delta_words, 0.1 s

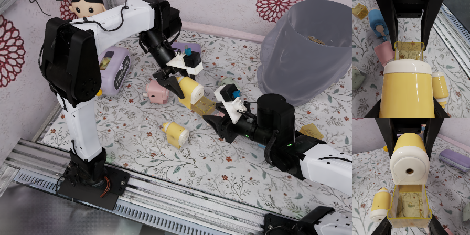R 93 533 346, -69 37 62, 66 -1 75, 47. L 20 509 413, 53 70 -48, -67 0 -74, 48. Camera 695, -2 85 53, 100 2 0

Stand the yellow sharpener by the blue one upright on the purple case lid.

R left 5 up 1 away 5 tipaway 1 tipleft 2 close 14 L up 2 near 2 tipnear 1 close 17
